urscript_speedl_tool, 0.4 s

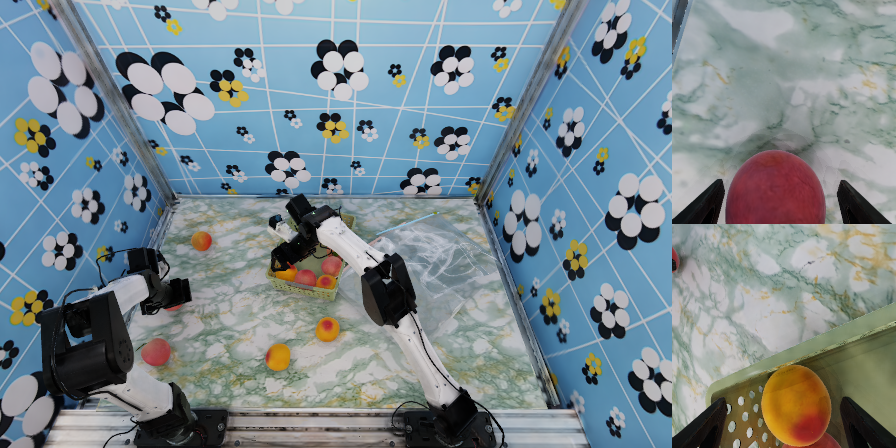R -154 822 530, -56 83 -3, 55 40 73, 80. L -470 868 435, -13 93 34, 94 0 34, 82. Camera 904, 0 77 63, 100 0 0

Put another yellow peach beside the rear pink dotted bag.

speedl(in_tool([0.000, -0.001, 0.000, -0.01, -0.01, 0.01]), a=5) # right
rq_move(68) # right
speedl(in_tool([0.000, 0.000, 0.000, 0.00, 0.00, 0.00]), a=5) # left
rq_move(28) # left
